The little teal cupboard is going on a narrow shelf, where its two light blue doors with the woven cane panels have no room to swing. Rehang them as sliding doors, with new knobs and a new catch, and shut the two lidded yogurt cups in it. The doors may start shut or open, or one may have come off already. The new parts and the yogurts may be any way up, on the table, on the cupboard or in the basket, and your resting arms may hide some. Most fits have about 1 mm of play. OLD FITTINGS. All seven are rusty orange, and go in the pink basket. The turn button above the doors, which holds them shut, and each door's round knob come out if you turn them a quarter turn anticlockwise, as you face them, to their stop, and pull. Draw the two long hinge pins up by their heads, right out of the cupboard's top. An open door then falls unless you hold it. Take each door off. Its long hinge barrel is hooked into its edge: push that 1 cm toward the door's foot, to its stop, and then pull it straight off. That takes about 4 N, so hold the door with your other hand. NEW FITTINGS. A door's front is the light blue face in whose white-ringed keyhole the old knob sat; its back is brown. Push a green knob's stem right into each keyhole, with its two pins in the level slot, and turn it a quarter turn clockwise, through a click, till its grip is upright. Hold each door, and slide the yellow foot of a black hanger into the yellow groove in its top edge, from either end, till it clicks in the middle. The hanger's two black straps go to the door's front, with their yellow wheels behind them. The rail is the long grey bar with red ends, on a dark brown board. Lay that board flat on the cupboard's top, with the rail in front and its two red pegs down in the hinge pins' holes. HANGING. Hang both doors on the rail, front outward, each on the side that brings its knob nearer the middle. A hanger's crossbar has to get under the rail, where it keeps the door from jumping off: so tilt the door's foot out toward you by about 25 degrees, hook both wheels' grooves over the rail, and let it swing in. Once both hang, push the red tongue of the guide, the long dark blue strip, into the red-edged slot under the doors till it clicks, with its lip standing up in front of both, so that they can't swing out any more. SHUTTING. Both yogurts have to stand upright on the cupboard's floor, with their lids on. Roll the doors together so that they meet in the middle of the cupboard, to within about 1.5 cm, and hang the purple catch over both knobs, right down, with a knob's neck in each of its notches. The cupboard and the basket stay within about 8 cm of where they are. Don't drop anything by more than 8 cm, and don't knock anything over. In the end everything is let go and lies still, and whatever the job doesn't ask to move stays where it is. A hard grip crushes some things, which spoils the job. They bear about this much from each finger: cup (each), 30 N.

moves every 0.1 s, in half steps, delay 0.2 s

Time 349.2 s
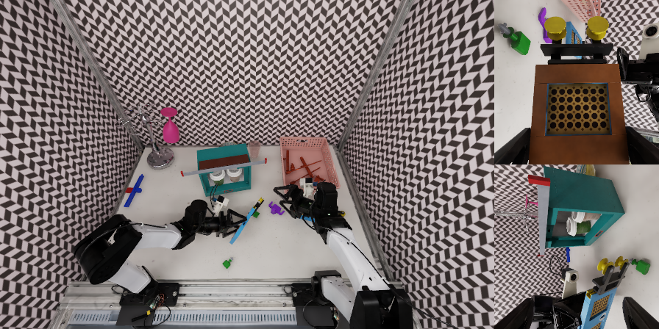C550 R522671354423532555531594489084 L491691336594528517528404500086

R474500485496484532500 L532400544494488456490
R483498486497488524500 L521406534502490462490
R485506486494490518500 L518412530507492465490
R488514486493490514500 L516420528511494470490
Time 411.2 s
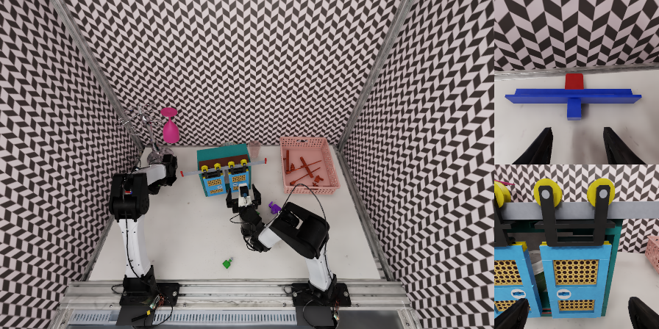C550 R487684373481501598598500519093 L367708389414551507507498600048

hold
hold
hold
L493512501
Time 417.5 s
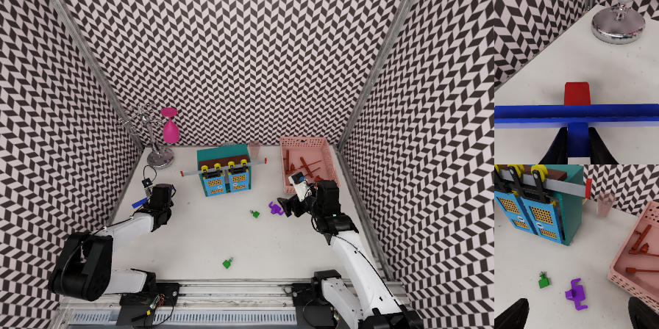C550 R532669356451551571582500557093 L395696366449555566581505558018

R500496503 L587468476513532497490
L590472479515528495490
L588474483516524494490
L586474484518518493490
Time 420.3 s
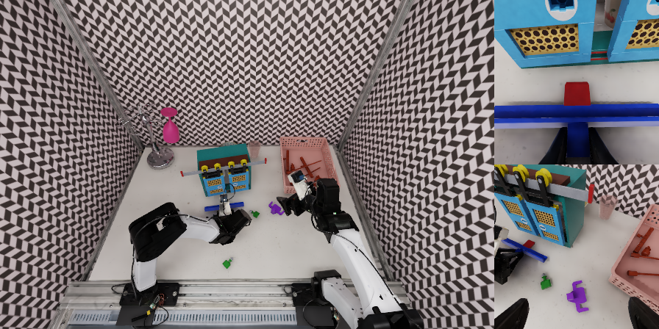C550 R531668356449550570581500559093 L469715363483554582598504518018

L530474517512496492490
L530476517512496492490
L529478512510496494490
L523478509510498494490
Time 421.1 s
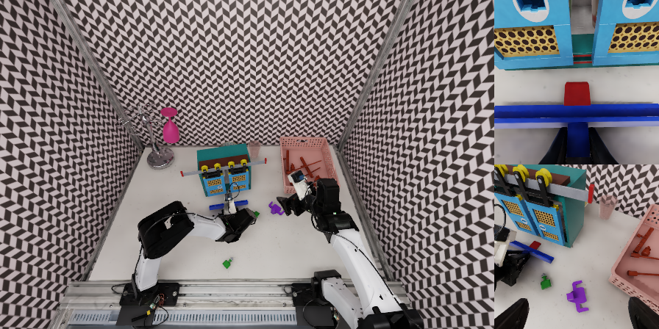C550 R531668356449550570581500559093 L473716365483553583598502519018

L514476507509498495490
L512476505509498495490
L510480505507498496490
L504486505506498498490
L501490504
L503492503
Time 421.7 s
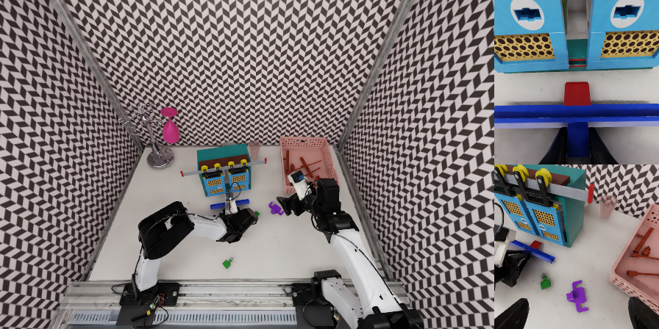C550 R532668356449550570581500559093 L474714366483551584598502519018

L503494503
L503494503
L501496502
hold
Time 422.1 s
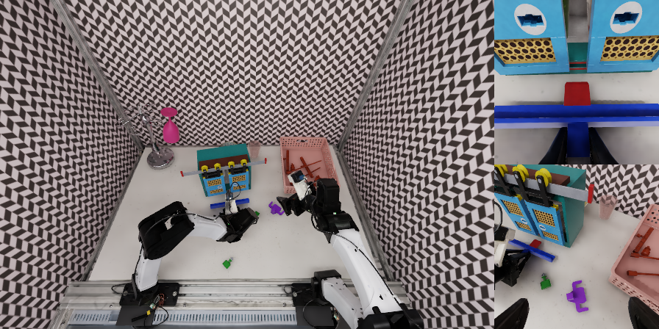C550 R532668356449550570581500559093 L474714366482550585598501520018

hold
hold
hold
L499498508
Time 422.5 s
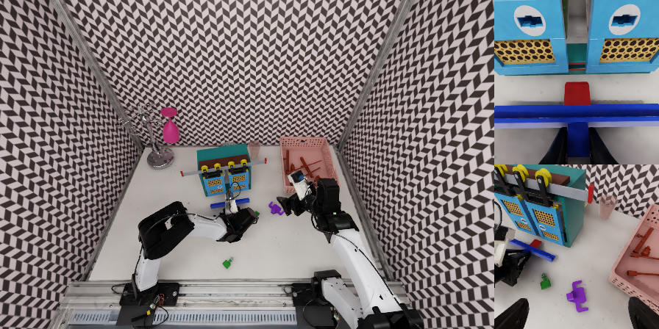C550 R532668356449550570581500559093 L475713366483550585598500520018

L499496514
L497496518
L498496520
L494498524
L494500524496500501490
L497500521
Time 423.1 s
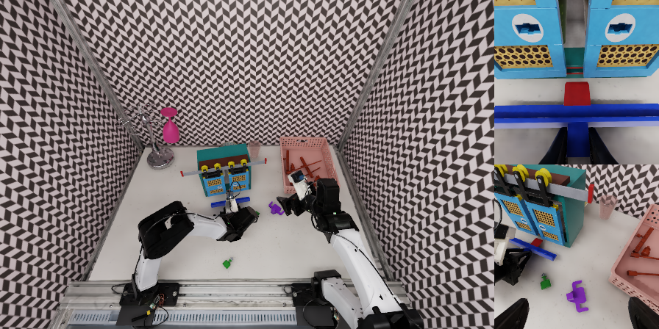C550 R532668356449550570581500559093 L475712367483549586598500520018

L499504514
L499506508
L498506507
L500506506
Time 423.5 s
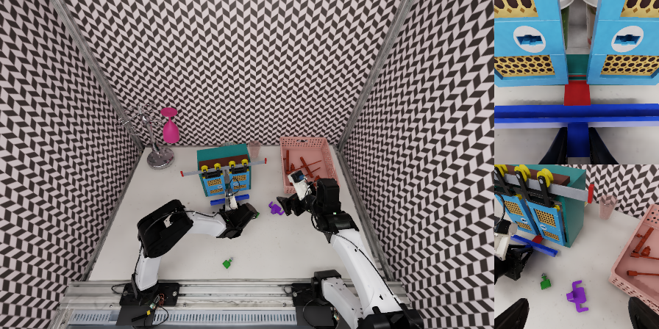C550 R532668356449550570581500559093 L474712370483549585598499520018

L500506506
L498506507
L500506506
L500506503
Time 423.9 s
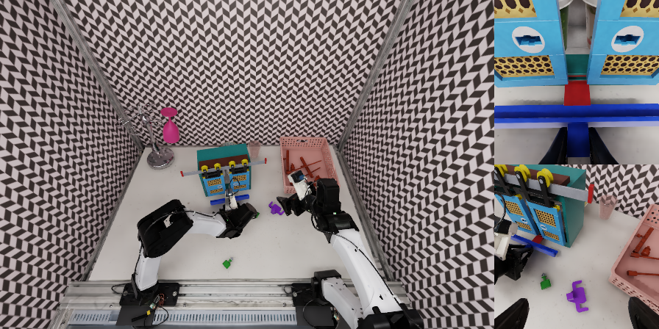C550 R532668356449550570581500559093 L474712370483549585598500520018

L502506499
L502506499
L502506499
L502506499
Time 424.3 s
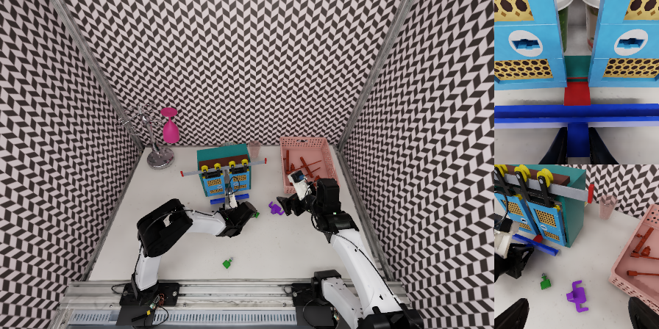C550 R532668356449550570581500559093 L474712371483550585598500520018

L500506497
L499506498
L499506498
L499506498
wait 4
L498500504
L498500510
L497500515
L497498518
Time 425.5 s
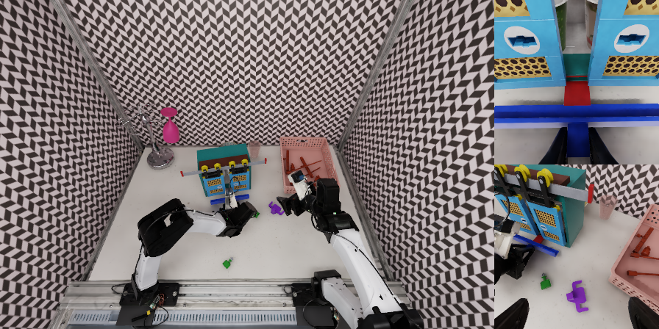C550 R532668356449550570581500559093 L474712371483551585598500519018

L500496516
L503494510
L504496507
L502496506
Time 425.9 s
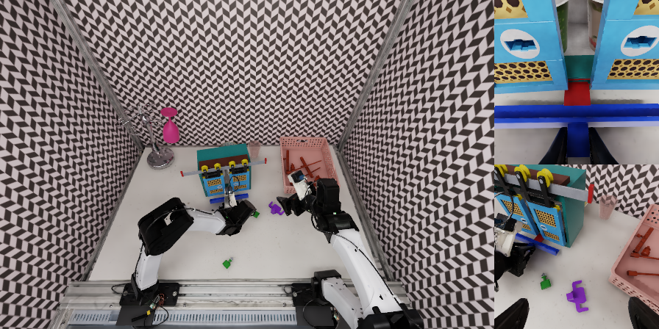C550 R532668356449550570581500559093 L473713372483551584598502519018

L502496506
L502496506
L501496504
L501496504
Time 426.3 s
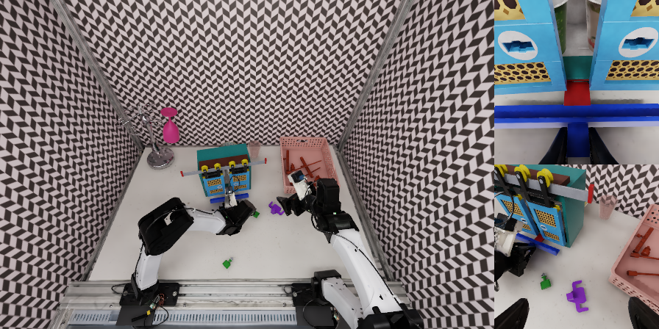C550 R532668356449550570581500559093 L474713373483551584598501519018

hold
hold
hold
hold
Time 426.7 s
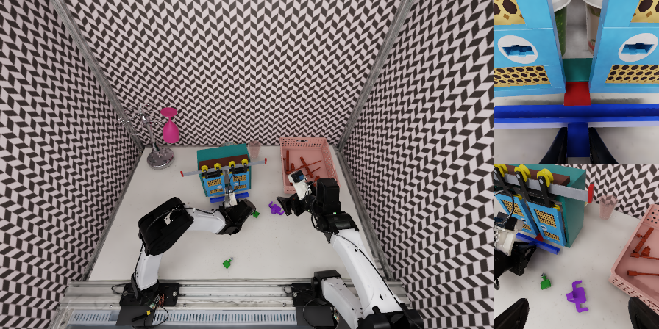C550 R532668356449550570581500559093 L474712373483551584598500519018

L500500506
L499502514
L497502521
L498502525
L497502524
L500502521
L500502518
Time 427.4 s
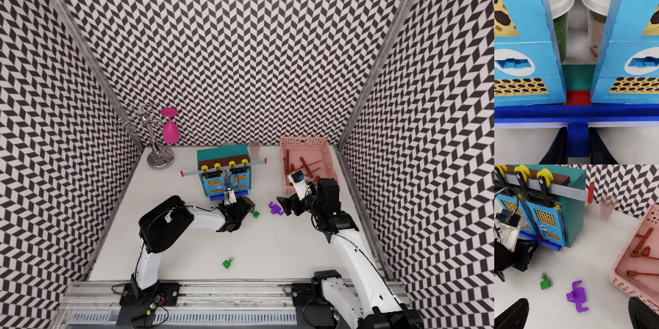C550 R532668356449550570581500559093 L473713376483551584598500520018

L500502513
L499502517
L497502518
L497502521
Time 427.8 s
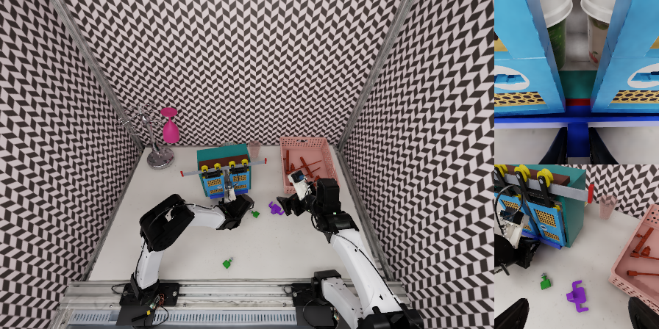C550 R532668356449550570581500559093 L473713379483551584598501520018

L499500514
L499500514
L499500514
L499500514
L499500514
L499500514
L499500514
L499500514
L499500514
L499500514
L499500514
L499500514
L499500514
L501500507
L501500502
L503500497
L503500497502500499520
L502502499502500499520
L502502499502500499517
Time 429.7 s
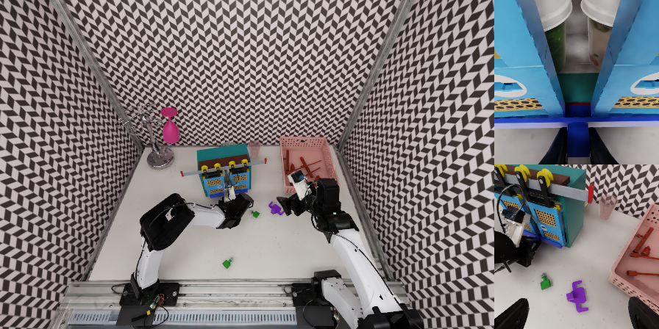C550 R532668356449550570581500559093 L472713380483551584598501520018

L500502497
L500502497
L500502497
L500502497
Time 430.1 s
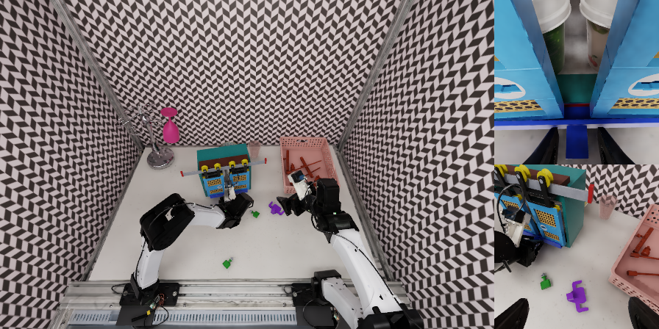C550 R532668356449550570581500559093 L473712380483550585598501519036

L499502496
L499502496
L499502496
L500502497
L499502496
L500502497
L500502497
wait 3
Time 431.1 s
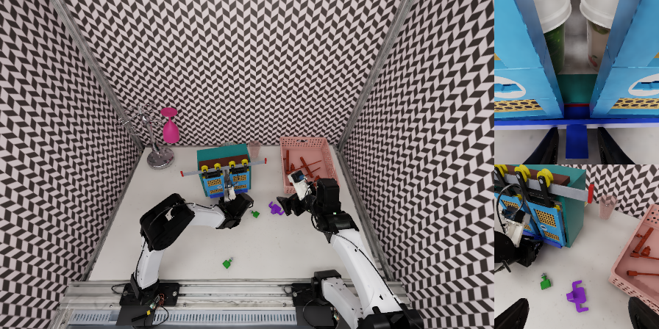C550 R532668356449550570581500559093 L473712380483550585598500520036

L496502498
hold
R500502500 L496496474
L497490450497498503500
L491472431497500503500
L492442420500502500500
R484516506507494502493 L460406434503508500500
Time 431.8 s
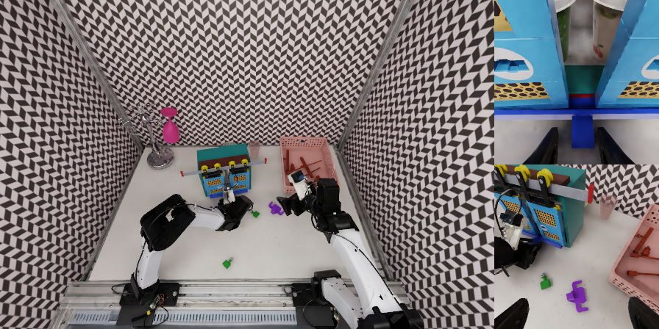C550 R532668356449550570581500559093 L472715376483552584598501520036

R469530513511486504493 L427388455503510503500
R454560513514480504487 L401390464499514508500
R441582511514474507490 L396398468495516510500
R436590505516470507486 L399408465492520512500
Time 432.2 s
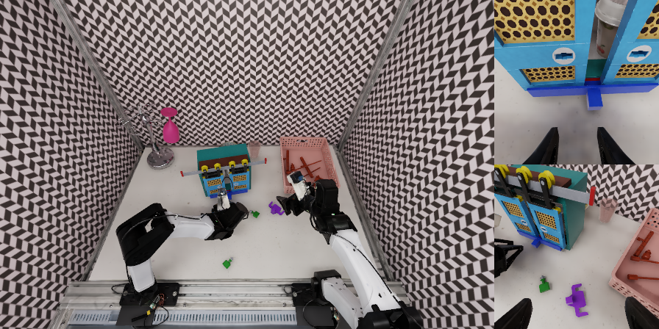C550 R530670357448548571580499560085 L466703365487551585599499516036

R434584503521468509490 L405416460489524512500
R435580495523466509486 L407416459491524511500
R436580489522464510490 L408418457491524511500
R439592478516464510486 L408416460494522508500
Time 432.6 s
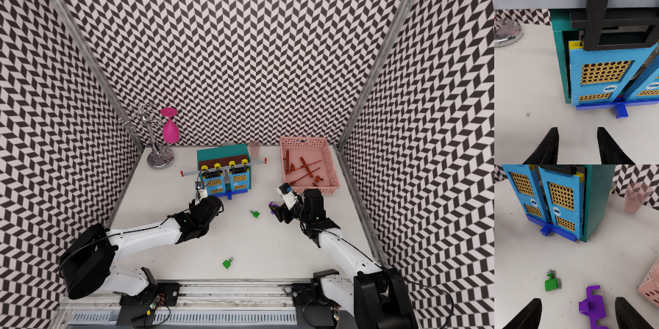C550 R521689357438547563571501570067 L449686362491549587599497512036

R445600473512464508490 L409416462495522507500
R461558478515472508495 L441452468492520509500
R475508490518482508500 L481480477489518509500
R483468501523488509500 L510498487489518509500
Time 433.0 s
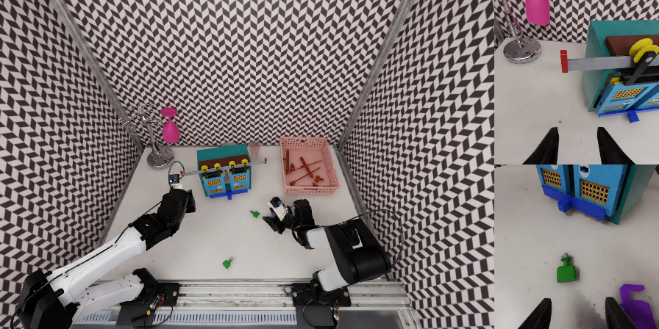C550 R514710353428548551560505580051 L432670358494546588599495509036

R487474498516492507500 L513498491492514506500
R491488492508492503500 L510488494497512503500
R492496488504494502500 L509484495500510500500
R495502485 L507482496502508499500
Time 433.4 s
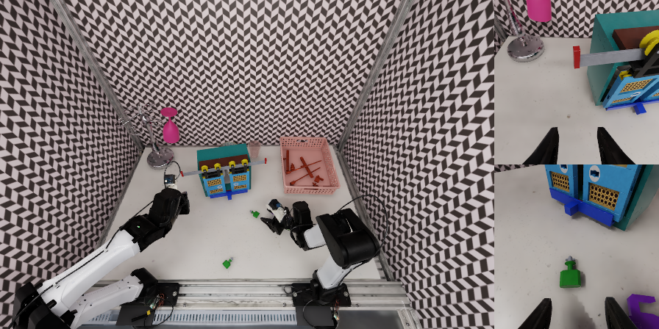C550 R512709354425542551557501582050 L430671356496551586600500505036

R498504488 L505484496
R500504494 L502488499
L500494500
hold
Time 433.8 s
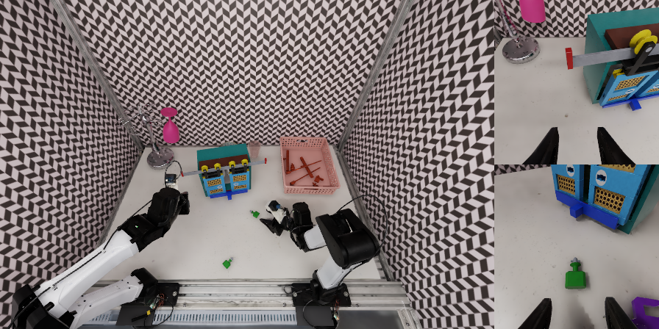C550 R511709352423541550555500584050 L432669356499551586600500501036

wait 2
R492504509500504500493
R486506517503510500493
R475514524502512499493
R474524528500516500500
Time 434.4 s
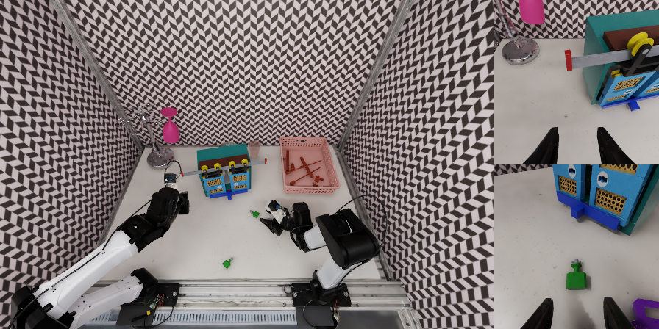C550 R510708352423540550554499584046 L432669356500551586600500500036

R483516530500516500500
R487510534501514502500
R488502539504512502500
R486508533503508503500
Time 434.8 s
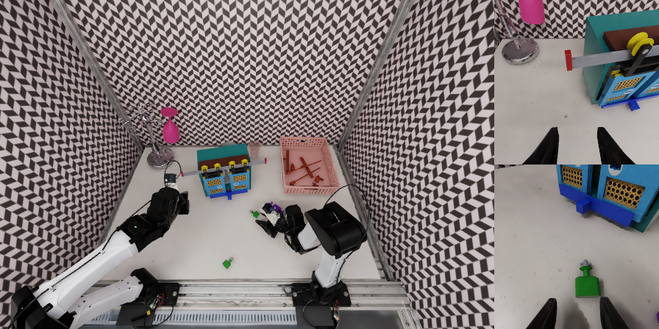C550 R506713352424542550555499583041 L432669356500551586600500500036

R490510525500508500500
R493510522498508501500
R493508522498506501500
R491514523498506501500
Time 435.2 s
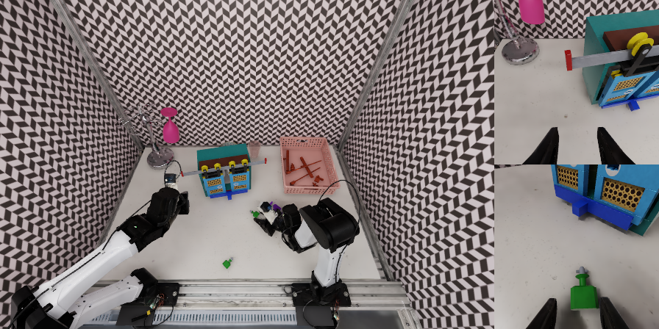C550 R504714354425541552556499583041 L432668356500551586600500500036

R490518522497506500500
R492516518497506500500
R494508518498506501500
R500504518500506500500
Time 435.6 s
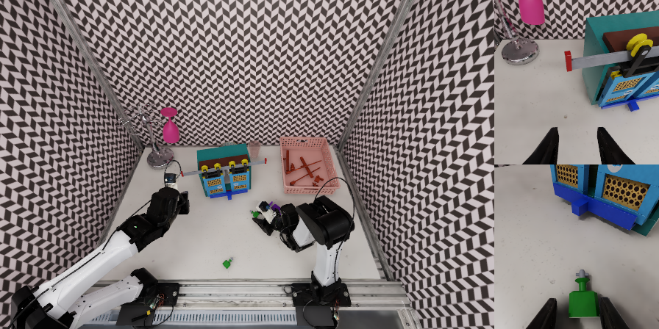C550 R502716355425541551556499583041 L432668356500550586600499500036

R501504517500506500500
R500504516500506500500
R502506514497506500500
R500504513497506500500
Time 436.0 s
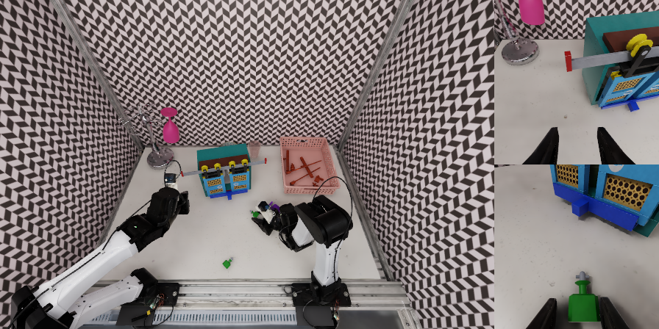C550 R502716356425541552556499583041 L432668356500550586600499500036

R502504509
R503506503
R502506499
hold
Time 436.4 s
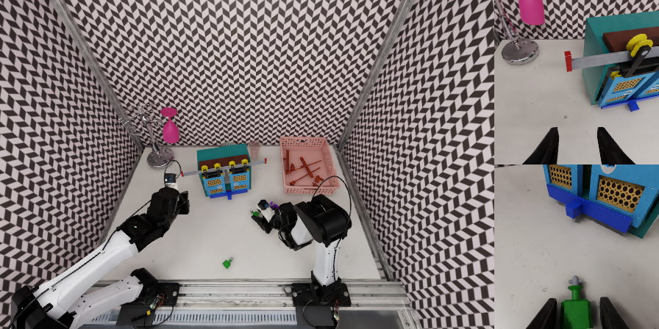C550 R502716358426541554558499581041 L432668356500550586600499500036

hold
hold
hold
hold
hold
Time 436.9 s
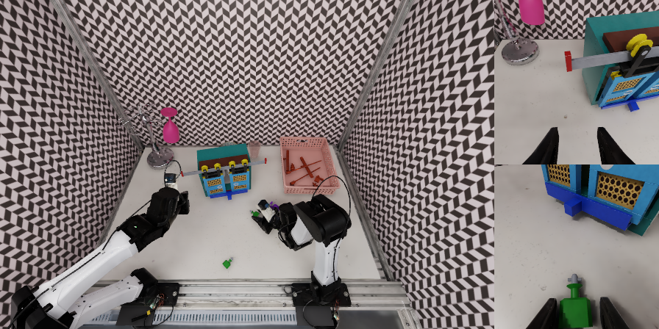C550 R502716358426541554559500581041 L432668356500550586600499500036

hold
hold
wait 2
R499498498501500502460
R499498498501500502460
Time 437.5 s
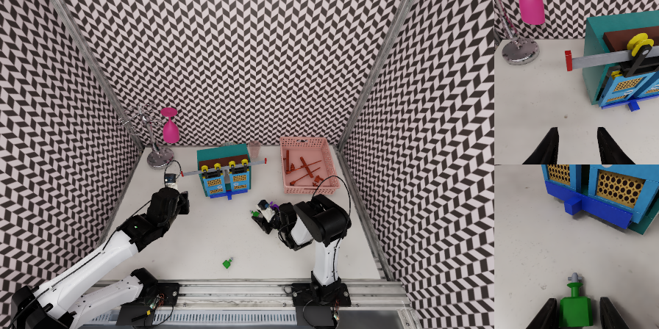C550 R502717358427542553559500581041 L432668356500550586600500501036

R500498500501500502475
R500498500503500500475
R500498500503500500475
hold
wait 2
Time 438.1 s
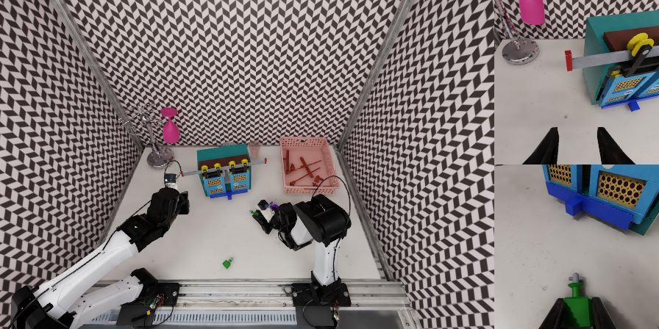C550 R502716358426541553559500581026 L432668356500550586600500501036

R502504499
R503506497
R503504497
R503502497
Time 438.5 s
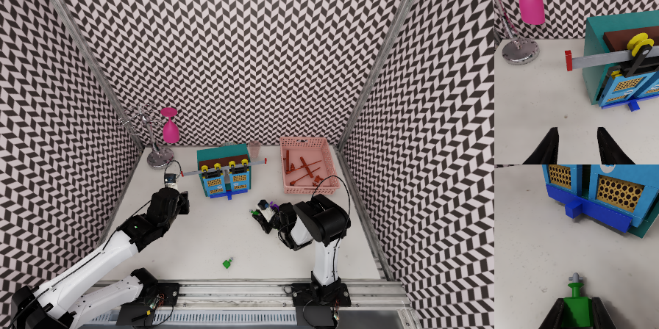C550 R502716358426541554559499581026 L432668356500550586600500501036

hold
hold
hold
hold
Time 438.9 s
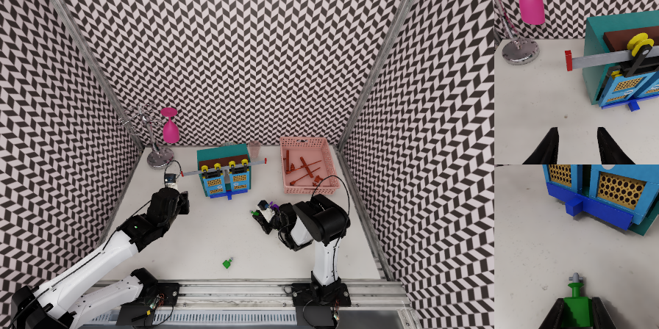C550 R502716358426541554559499581026 L432668356500550586600500501036

R500482497496500498490 L503502497500514500500
R501464492492498497490 L508506494500528500500
R495438507492514497490 L509508489501542502500
R487426522495528497490 L512508490501552502500
R488452523492530497490 L519506492501548502500
R475476532490540498490 L522506489501554502500
